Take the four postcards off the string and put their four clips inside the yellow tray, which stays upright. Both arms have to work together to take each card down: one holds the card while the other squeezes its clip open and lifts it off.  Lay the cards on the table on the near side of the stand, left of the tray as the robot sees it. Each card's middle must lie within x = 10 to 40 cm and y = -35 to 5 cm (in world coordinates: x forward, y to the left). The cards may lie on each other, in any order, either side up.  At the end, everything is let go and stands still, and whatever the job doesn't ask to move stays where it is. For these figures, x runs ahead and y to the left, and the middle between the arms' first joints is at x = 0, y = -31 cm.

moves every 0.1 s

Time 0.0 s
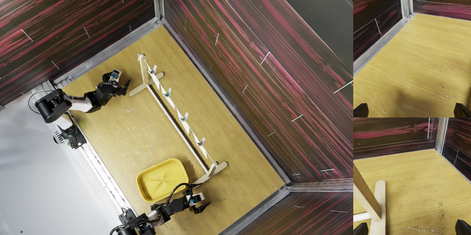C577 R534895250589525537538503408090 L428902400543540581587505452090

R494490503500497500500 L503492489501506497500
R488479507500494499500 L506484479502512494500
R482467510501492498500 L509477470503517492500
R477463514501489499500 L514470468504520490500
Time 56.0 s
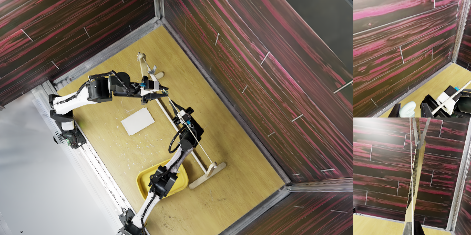C577 R492840348436467569576483562001 L490799345598521500498510401020

R502510503 L499496499
R502510503 L500495500
R502510503 L500494499
R502510503 L500493500
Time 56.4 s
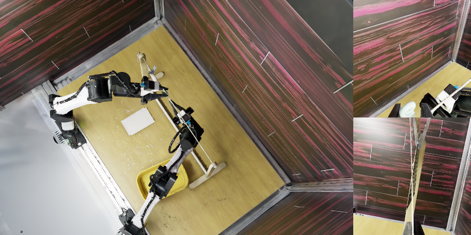C577 R492841348436467569576483562001 L490800345598522500498510401020

R502509503 L500494500
R502507502 L500495499
R501502501 L500497500
L500498500
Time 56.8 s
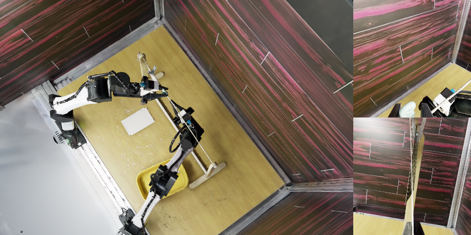C577 R492843349436467570576485563001 L490799344598521500498509400020

R500498499 L500498500
R500498499
R500498500
R500498500
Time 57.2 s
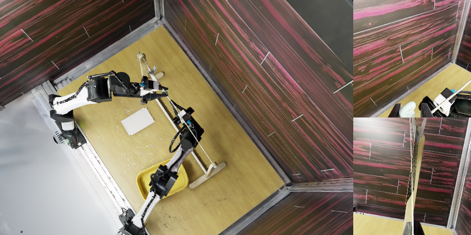C577 R492843349436467570576485563001 L490799344598521500498509400020

hold
R501498500
hold
hold
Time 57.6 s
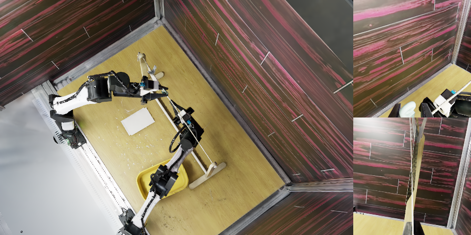C577 R492843349436467570576485563001 L490798344598520500498509400020

hold
hold
R501502500499501501500 L489496492
R502507500498501501500 L478492483
R502508500496502502500 L469496473
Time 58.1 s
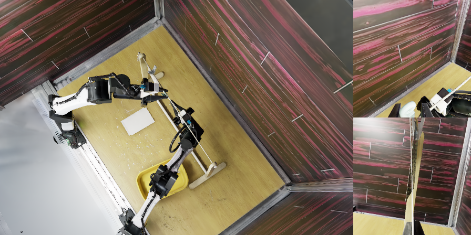C577 R492845349437468570577487563001 L489800341597522499497509400020

R502504499495502501500 L460495468
R502499499495502501500 L458496470500498497490
R500487496496503500500 L466500473500498496490
R499479494498503499500 L474509476501498497490
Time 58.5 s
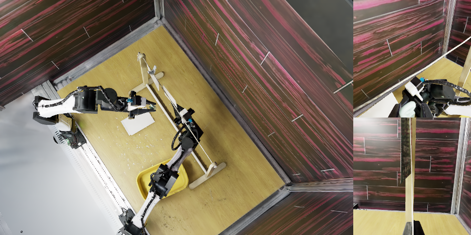C577 R493853351439472574578497562001 L477802329597523497495510401020

R499475493498503498500 L480517477
R501476493498503498500 L484522477502499500490
R502481493497503499500 L486522478502500501490
R502484493496503500500 L486519479502500500490
